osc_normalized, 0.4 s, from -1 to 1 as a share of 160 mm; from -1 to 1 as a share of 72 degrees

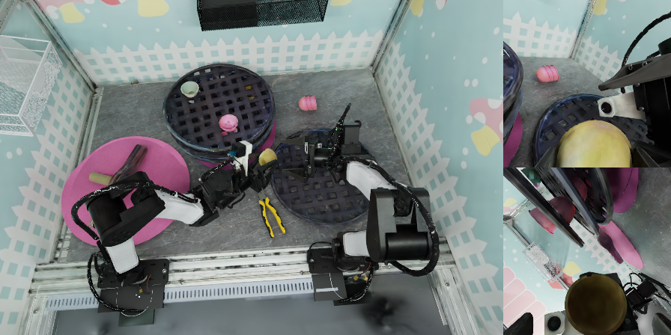R 279 -158 150, 28 93 -26, -66 -1 -75, 91. L 271 -101 150, 65 -76 -5, -70 -62 36, 56. Camera -139 -50 899, 46 -1 -89, -6 -100 -2

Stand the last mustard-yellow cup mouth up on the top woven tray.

[0.001, -0.002, 0.002, 0.003, 0.000, 0.001, -0.98, 0.000, 0.000, 0.000, 0.000, 0.000, 0.000, 0.03]
